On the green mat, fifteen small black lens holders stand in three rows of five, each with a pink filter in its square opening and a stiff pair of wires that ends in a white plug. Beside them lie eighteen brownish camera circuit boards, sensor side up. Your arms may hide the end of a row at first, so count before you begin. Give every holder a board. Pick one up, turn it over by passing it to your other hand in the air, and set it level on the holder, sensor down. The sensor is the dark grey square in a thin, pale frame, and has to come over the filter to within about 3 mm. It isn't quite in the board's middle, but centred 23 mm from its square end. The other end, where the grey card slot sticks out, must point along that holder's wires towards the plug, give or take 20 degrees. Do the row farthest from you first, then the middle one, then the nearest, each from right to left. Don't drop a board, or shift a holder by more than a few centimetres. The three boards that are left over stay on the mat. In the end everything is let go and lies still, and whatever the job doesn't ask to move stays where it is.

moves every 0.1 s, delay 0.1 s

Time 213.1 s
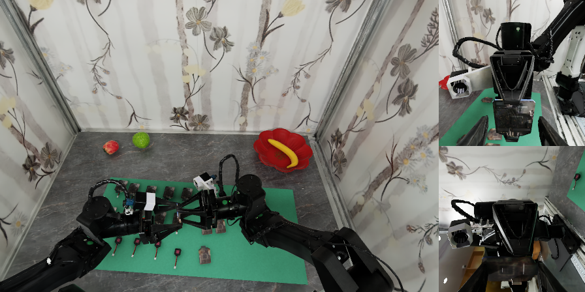C548 R475652331402501483501600499051 L477655331598501517517499402056

hold
hold
hold
hold
L500500500500499500468
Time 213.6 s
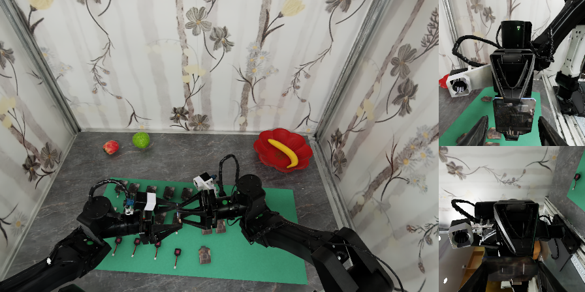C548 R475652331402501483501600499051 L477655331598501517517498402056

L500500500500499500468
L500500500500500500483
L499500501500499500492
L500500501500500499492
L500500500500500500492
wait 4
R500501499499500500525
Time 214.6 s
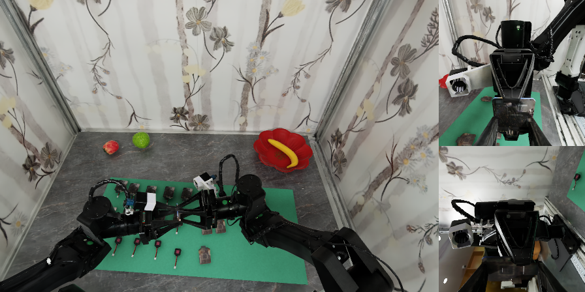C548 R475652331402501483501600499051 L477655331599501517517498402033

R500501499499500500525
R500501499499500500516
hold
hold
hold
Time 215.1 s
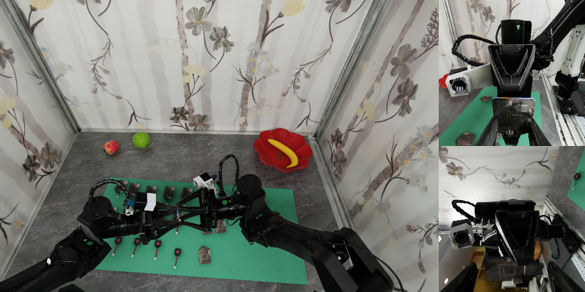C548 R475652331402501483501600498075 L477655331598501517517498402033

R506500501 L495499499
R511500502 L489499498
R514500503506501498500 L488500497496499501490
R515501504511503496500 L489502497491499502490
R516504504515504493500 L491505496485499503490
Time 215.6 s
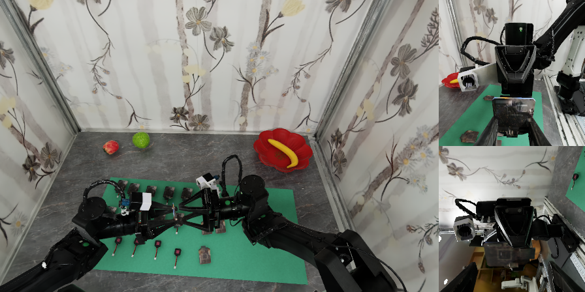C548 R478651331401502485502600502075 L474654331598502519519498402033

R516508505516504491500 L490508497481498504490
R519513509516505488495 L489509497480497505490
R521515512517505487495 L489508497479497505490
R523518512518505486500 L490509497479497505490
R525520511518503485500 L490511496479497505490
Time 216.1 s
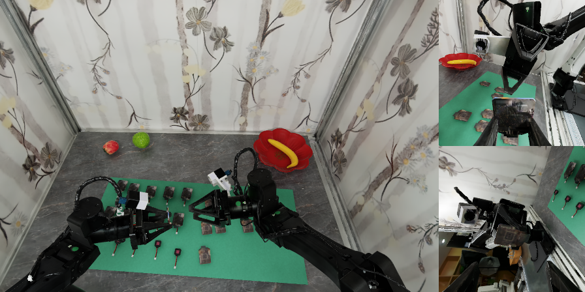C548 R486653333401516493514596522070 L469659329597512523525479406033

R527524511519502483500 L492516494478496506490
R530525511520501482500 L493518493477496507490
R532527510520499480500 L495519494477495508490
R532527508520497479500 L497519496477494509490
R532528507519495478500 L498520496477493510490
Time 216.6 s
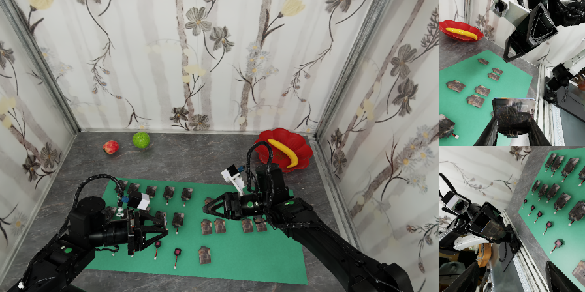C548 R497660338407536503534583544070 L466667327593528523533457416033

R532530507518494477500 L499521496477492511490
R532534507516492476500 L499522497478491512490
R532536507514491475500 L499523498478491512490
R532536507513490475500 L500522499479490513490
R532535506512489475500 L500522500480490514490
